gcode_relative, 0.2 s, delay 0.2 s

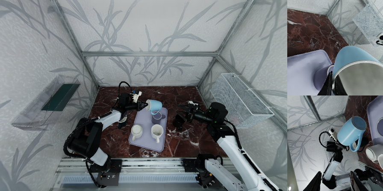R 263 -157 288, 49 86 -16, -29 -1 -96, 46. L 370 39 185, 33 -90 -29, -61 -44 66, 5. Camera -49 60 799, 64 0 -77, 0 -100 0

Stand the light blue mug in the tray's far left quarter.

T1 G91 G1 X0.2 Y0.2 Z0.6 A-0.2 B-0.4 C0.1 S35.7
T2 G91 G1 X6.8 Y5.4 Z-7.0 A7.8 B2.8 C1.6 S0.0
